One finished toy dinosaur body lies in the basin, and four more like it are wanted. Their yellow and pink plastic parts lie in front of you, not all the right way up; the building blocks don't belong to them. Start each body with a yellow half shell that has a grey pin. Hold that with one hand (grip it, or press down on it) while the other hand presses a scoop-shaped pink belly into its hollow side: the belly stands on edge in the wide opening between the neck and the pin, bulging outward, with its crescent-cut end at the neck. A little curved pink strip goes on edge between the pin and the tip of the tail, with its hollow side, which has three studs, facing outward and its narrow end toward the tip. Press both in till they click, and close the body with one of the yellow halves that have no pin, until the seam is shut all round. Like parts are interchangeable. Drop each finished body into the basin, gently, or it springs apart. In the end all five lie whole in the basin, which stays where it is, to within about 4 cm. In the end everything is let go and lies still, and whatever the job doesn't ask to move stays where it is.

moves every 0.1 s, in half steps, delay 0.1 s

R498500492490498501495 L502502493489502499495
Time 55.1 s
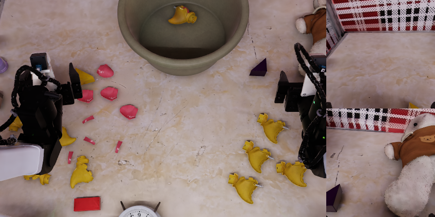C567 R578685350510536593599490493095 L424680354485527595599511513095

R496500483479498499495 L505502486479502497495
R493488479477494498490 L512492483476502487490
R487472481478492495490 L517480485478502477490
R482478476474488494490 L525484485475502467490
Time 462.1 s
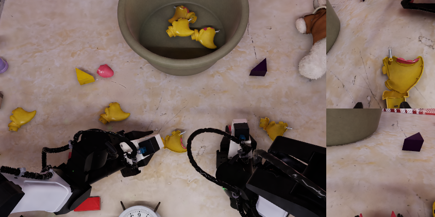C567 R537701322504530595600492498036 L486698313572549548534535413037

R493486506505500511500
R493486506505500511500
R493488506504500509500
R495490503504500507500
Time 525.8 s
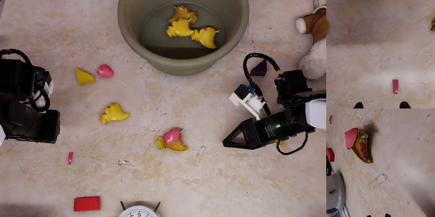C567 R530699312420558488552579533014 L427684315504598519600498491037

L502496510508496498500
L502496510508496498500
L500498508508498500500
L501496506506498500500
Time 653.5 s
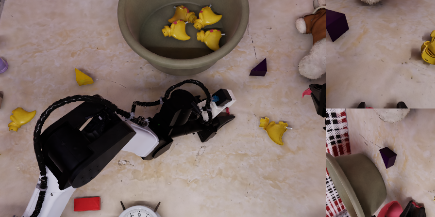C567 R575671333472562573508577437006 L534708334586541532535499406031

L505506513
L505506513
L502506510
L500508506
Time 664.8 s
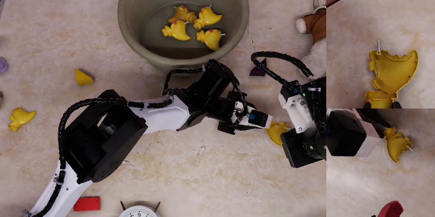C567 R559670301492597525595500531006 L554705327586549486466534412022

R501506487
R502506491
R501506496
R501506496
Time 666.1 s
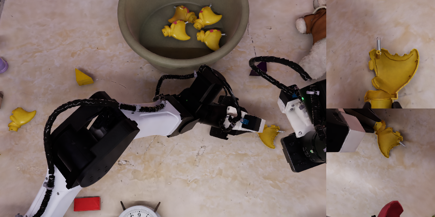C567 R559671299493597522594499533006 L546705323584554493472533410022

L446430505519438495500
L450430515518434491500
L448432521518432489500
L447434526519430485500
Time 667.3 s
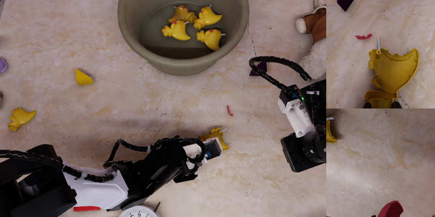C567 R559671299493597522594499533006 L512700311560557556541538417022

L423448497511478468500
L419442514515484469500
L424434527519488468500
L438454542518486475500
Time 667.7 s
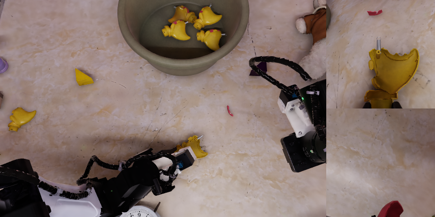C567 R559671299493597522594499533006 L498701306559554560549535420022

L448478546517488485500
L486484549517490487500
L516484548517494487500
L527488532516498490500
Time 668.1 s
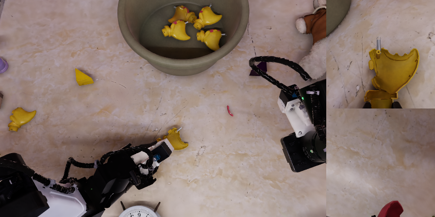C567 R559671299493597523595499533006 L488703310556553564555535424022

L527486526514498488500
L517490516512498491500
L509496510509498496500
L506496509508498498500
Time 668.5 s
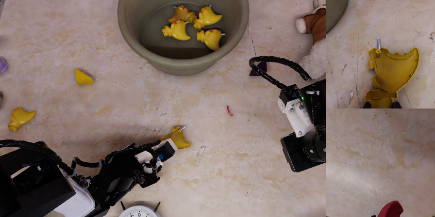C567 R559671300493597523595499533006 L490705312557551565555535424022

L502496510506498500500
L501496510506496500500
L501496510504496501500
L501494510504496501500
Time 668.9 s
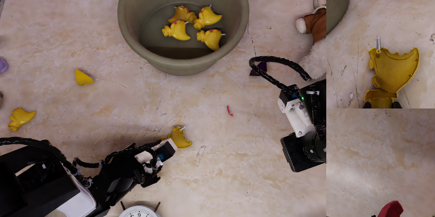C567 R559671300493597523595499533006 L491706312557550565556535425022

L501496510504496501500
L500496508
L500496508
L500496506
L499496504
L499496504
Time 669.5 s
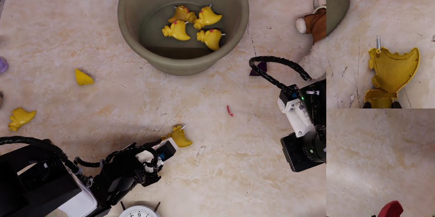C567 R559671300493597522595499533006 L491706313557550566556536425022

L500496502
L500496502
L502496501
L502496501
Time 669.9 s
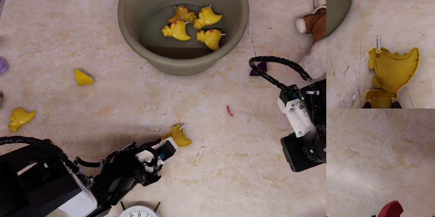C567 R559671300493597522595499533006 L490706313556550567556536426022

L502496500
L502496500
L502496500
L502496500
L502496500
L502496500
L502496500
L502496500
L502496500
L502496500
R488488495507512519500 L502494501484502496500
R479474489514524540500 L501490504469502491500
R451474492519540557500 L503488505453502487500
R427484496515550568500 L497498505443500487500
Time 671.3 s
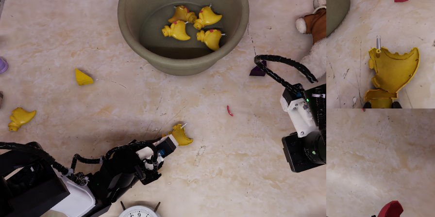C567 R558668299486595528596506527006 L491703314558551564557531424022

R400504505502548572500 L494522493434502492500
R386512514491544572500 L490536484431504495500
R385510525487540569500 L490536478446504497500
R387506533484538566500 L494526477465504499500
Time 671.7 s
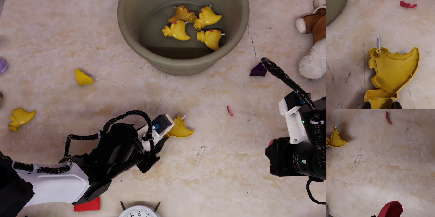C567 R545669298465587535593535507006 L491701317560561551559508420022

R392504538482532560500 L499516478479504499500
R394506539481528556500 L499504488487502499500
R397506540482524552500 L500500494491500498500
R399506540482520550500 L499500494491500498500
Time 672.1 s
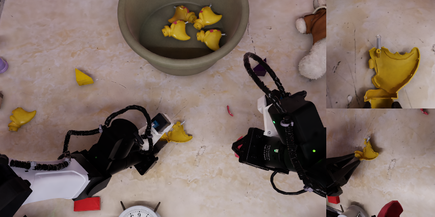C567 R529672302449579533581557488006 L491704315561566544558501419022

R400508544481516548500 L499500496493500498500
R402508545483514546500
R405516549481514540500
R410522552480514534500
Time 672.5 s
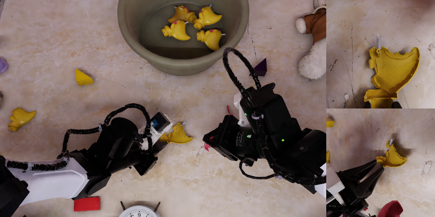C567 R515677308438573529568569473006 L491704314562567542558497419022

R411530564482510525500
R408528577486508520500
R425528570494504516500
R445534553496502509500
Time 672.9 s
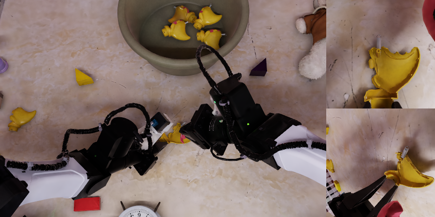C567 R503687317434572523561568460006 L491704314562567542558497419022

R472526528
R484516517501500504500
R488502509
R489496507
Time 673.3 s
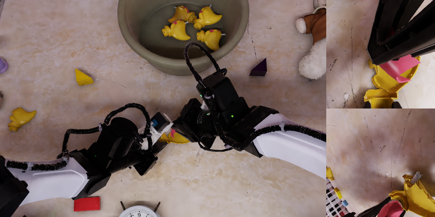C567 R499693321434572522560567457006 L491704314562567542558497419022

R491496506
R493496506
R493496506
R493498506
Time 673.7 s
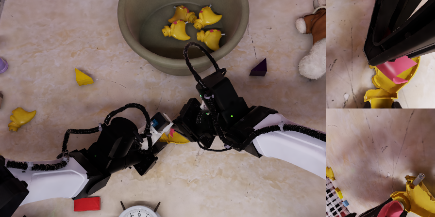C567 R499693321434572522559568457006 L491704314562567542558497419022

R495498503
R496498501
hold
hold
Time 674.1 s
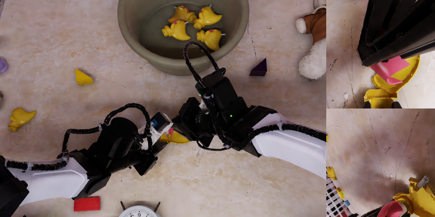C567 R498693322433571523559569458006 L491704314562567542558497419022

hold
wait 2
R500510500514510497500 L500502500
R500518500530522495500 L499504502
R502526501535528493500 L500504502
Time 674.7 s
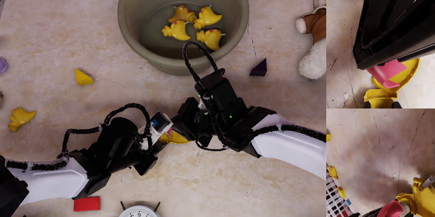C567 R497693321433570525558570460006 L491704314562567542558497419022

R509520510535532493500 L500504500
R510496531531528498500 L500502500
R510488532525524502500
R513492526517518502500
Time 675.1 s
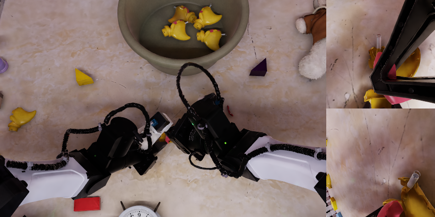C567 R496697319438568539558573465006 L491704314562567542558497419022

R514500515508514500500
R512504507504510499500
R512506505501508498500
R513508503501508498500
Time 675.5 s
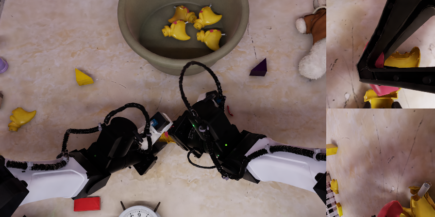C567 R496696322439565545556576466006 L491704314562567542558497419022

R513508501501506496500
R508506500
hold
hold
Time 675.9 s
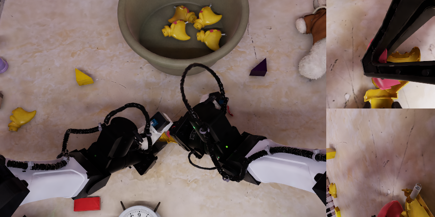C567 R497697322441565547556575465006 L491704314562567542558497419022

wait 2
R502502500498498500500
R502504500496498501500
R502506500
R502508500
R500512500
R500514500
R500518500
R500518500
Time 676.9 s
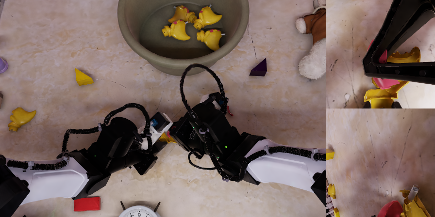C567 R497698322441566547556575465006 L491704314562566542558497419022

R500518500
R500520500
R500522500
R501524498
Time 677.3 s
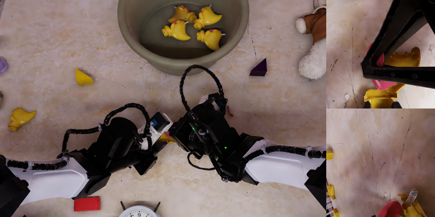C567 R497699322441565547556576465006 L491704314562566542558497419022

R513538486490498494500
R523550478484498487500
R535566466477498481500
R545582458471498474500
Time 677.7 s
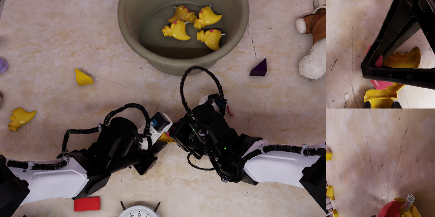C567 R497700323441565548555576466006 L491704314562566542558497419022

R557598447465498468500
R566610436460498463500
R566606436462498464500
R565606438462498464500
R565604438462498464500
R565604438462498464500
R565604438462498464500
R565604438462498464500
R565604438462498464500
R564604436462498464500
R541568459476498477500
R520532483489500488500
R510516491494500493500
R504504501500500498500
R507506502
R507506502
R506508500
R506506500
R506508500
R506508500
R506508500
R506508500
R506508499
R504508499
R503506497
R503506497
R503506497
R503506497
R503506497
R503506497
R503506497
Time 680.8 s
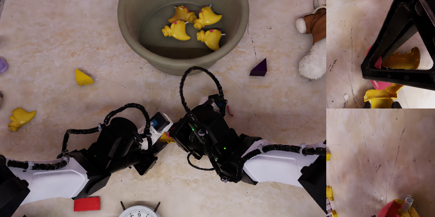C567 R497701323441565547556575465006 L491704314562566542558497419022

R503506497
R503506497
R503506497
R503506497
R503506497
R503506497
R501504498
R501504498
R500504500495500497500
R499504502491500496500
R499506502488500495500
R499508502487500497500
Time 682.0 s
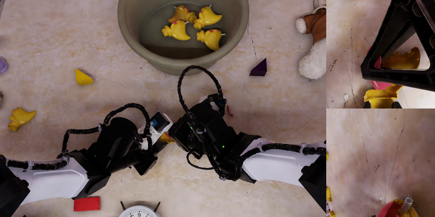C567 R497701323442568546557573464006 L491704314562566542558497419022

R513530486481500490500
R530552472477502483500
R545570458471502476500
R562588441465504468500
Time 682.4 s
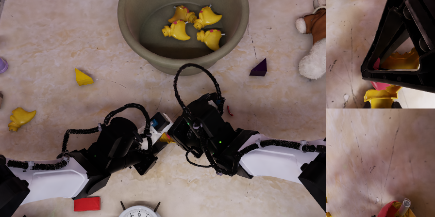C567 R497702323444571543559571461006 L491704314562566542558497418022

R580608424457504459500
R596626408449504451500
R596624408449504453500
R595622410451504454500
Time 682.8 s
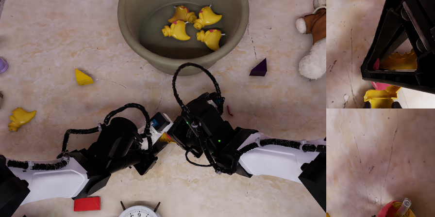C567 R497702323445572542560569460006 L491704314562566542558497418022

R592618413454504456500
R592618413454504456500
R591618411454504456500
R591618411454504456500
R592618413454504456500
R591618411454504456500
R575596430463504466500
R557572447471502474500
R538550462480502485500
R521528478488502493500
R508512490494502501500
R495496503502500508500
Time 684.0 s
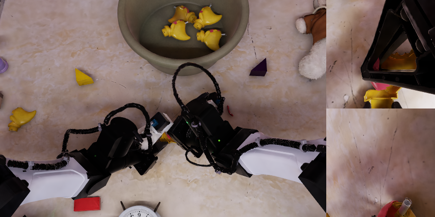C567 R497702323445572542560569460006 L491704314562566542558497418022

R495496503502500508500
R496498501500500506500
hold
hold
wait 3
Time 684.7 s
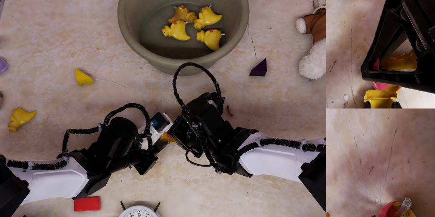C567 R497702323444572542560570460006 L491704314562566542558497418022

hold
hold
R498498500500502502514
R498498500500502502511
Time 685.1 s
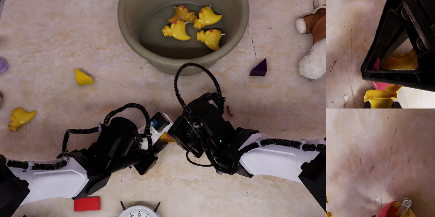C567 R497702323444571542559570460008 L491704314562566542558497418022

R498496500500502502507
R495490503
R497490503
R497490503
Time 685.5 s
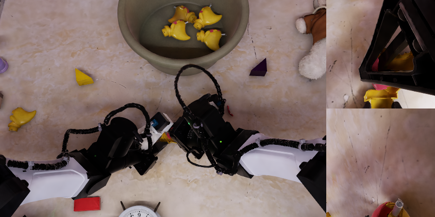C567 R498703322444572541559570459017 L491704314562566542558497418022

R497490505
R497490505
R497490505
R497490505
R500490506
R500490506
R497490505
R497492505
R499492504
R499492504
R499492504
R497492503
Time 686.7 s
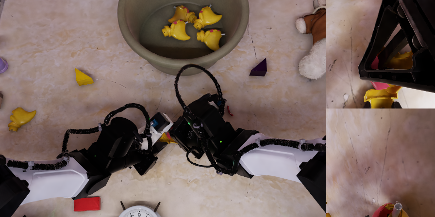C567 R498703322444572542558570459017 L491704314562566541558497418022

R497492503
R496492501
R496494501
R496494499
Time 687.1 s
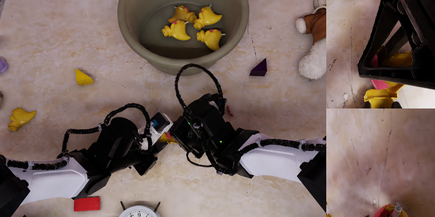C567 R498703323445571543558570459017 L491704314562567541558497418022

R496496499
R496498499
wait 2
R500494500
R503490497
R508484492
R513482484
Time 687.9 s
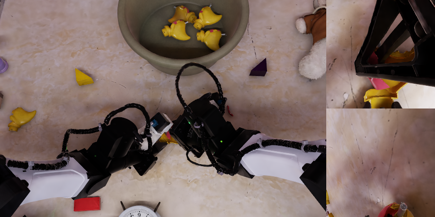C567 R498701323444570544557571460017 L491704314562567541558497419022

R517482479
R523488476495498497500
R525486475495498495500
R527486475495498495500
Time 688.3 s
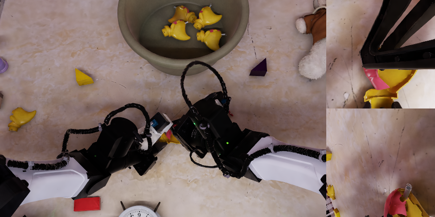C567 R499696321442568545556573461017 L491704314562567541558497419022

R523498478494498493500
R520514483492498492500
R515524486492498492500
R514526488492498492500
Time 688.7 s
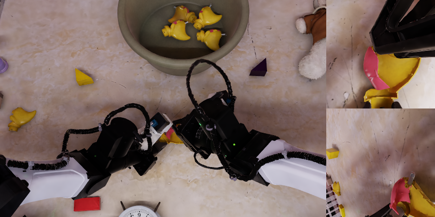C567 R501692320442568545555574461017 L490704314562567541558497419022

R512522489494498493500
R512522489494498493500
R508518492495498495500 L502498501
R505512495 L502498501
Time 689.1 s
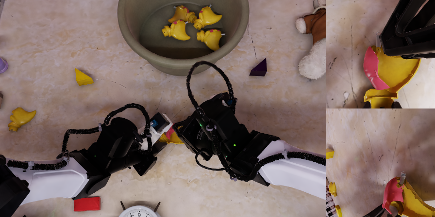C567 R502693319443569544557572460017 L490704314562567541558497419022

R501508498
R501506498
R500506498
R500506500 L502498501
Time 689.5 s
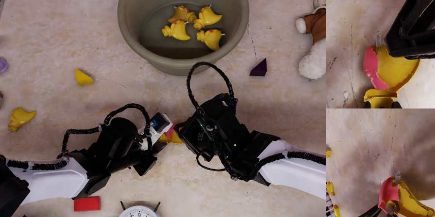C567 R502694319443570543558571460017 L490704314562567541558497419022

R500504500 L502498501
R500504500 L502498501
L503498503
L502498501
L502498501
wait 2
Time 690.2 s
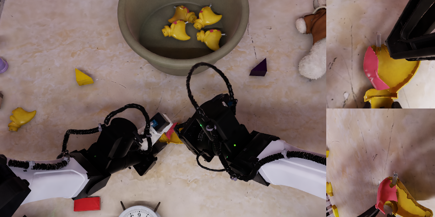C567 R502695319444571543558571459017 L490704314562567541558497419022

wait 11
R526498471493496496500
R549496440485494489500
R587490418486492487500
R608480413492492485500
R619482439507486478500
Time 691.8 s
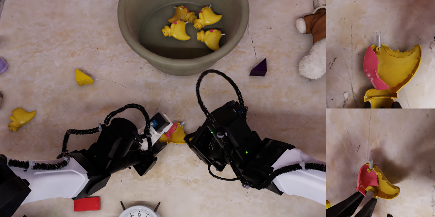C567 R511694311445574539561567458017 L490704314562567541558497419022

R618488462518478466500
R603492491529464451500
R590496504537452441500
R577500518539442433500
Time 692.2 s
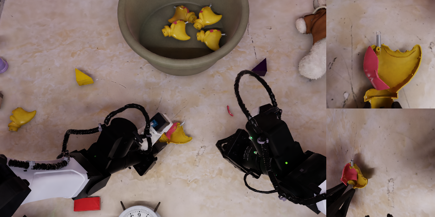C567 R528690307452577543573562470017 L490704314562567541558497419022

R570496534540438428500
R558488551539432426500
R551488563538430422500
R531492581535430427500
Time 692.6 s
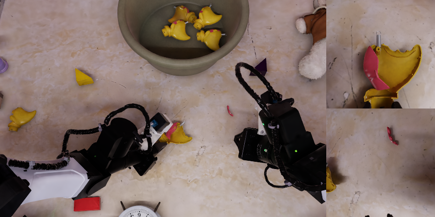C567 R538691313466583545593537503017 L490704314562567541558497419022

R514494597532432432500
R493508603522446449500
R476518603514460466500
R480522567507476480500
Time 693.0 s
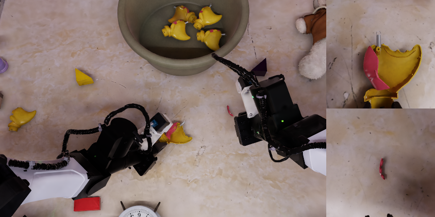C567 R539695326478587544594507534017 L490704314562567541558497419022

R490518535503486489500
R500500515505494495500
R499490513505498497500
R499490513
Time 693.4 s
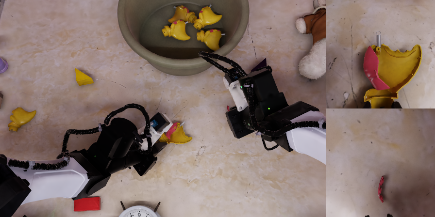C567 R537699330480589542591501542017 L490704314562567542558497419022

R499490511
R499490511
R499488511
R499488511
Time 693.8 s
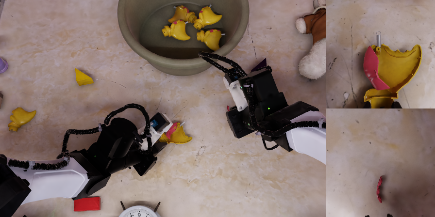C567 R538699331481589542591500542017 L490704314562567542558497419022

R498490509
R499496502
hold
hold
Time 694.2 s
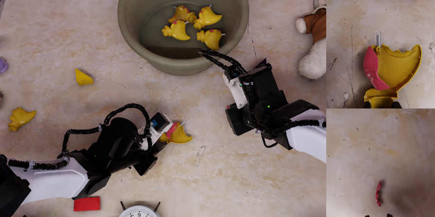C567 R537698332481588544591499542017 L491704314562567542558497419022

hold
R497514505 L502494500505502511500
R493526512500504500500 L504492499510504522500
R492532517 L502492500515506533500
R491528521 L498496492516508539500
R491516521505504505500 L490504492517506543500
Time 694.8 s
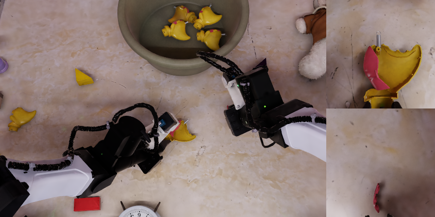C567 R537703333483589542591498542017 L493702315558569544556506417022

R490510519505504505500 L485510491518504545500
R490508517505504505500 L482512494513502534500
R492510517 L479510497506500525500
R493510514 L477512498502498516500
